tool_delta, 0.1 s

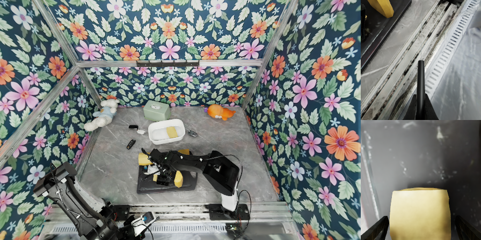R -111 853 284, -28 96 1, 3 0 100, 88. L -148 797 53, 57 76 33, 51 -1 -86, 9. Camera 889, 0 78 63, 100 1 0

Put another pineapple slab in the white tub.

R500500500500500500495 L500500500500500500491
